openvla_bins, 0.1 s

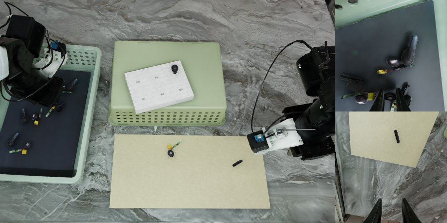R 255 71 643, -6 43 90, -21 -89 41, 30. L -283 -33 757, 2 27 96, 95 30 -10, 17. Camera 712, 6 -44 -90

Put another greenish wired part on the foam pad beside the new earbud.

128 128 128 128 128 128 80 128 128 128 128 128 128 8
